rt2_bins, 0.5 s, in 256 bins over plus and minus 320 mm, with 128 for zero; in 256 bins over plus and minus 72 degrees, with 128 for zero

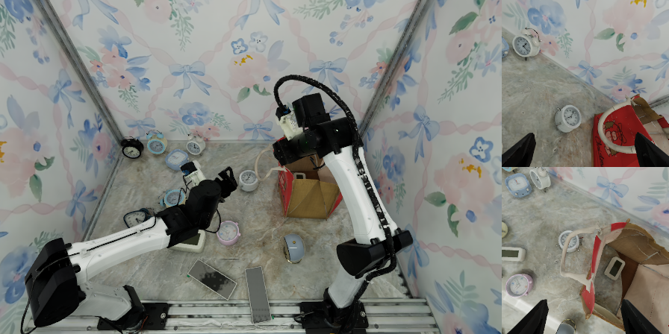R 379 -159 346, 55 24 -80, 46 -88 6, 70. L 348 52 253, 95 -14 -29, 8 -77 63, 91. Camera -115 -43 877, 63 -1 -78, -1 -100 1

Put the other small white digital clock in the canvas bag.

0 121 171 92 117 127 180 60 120 182 103 161 175 92 0
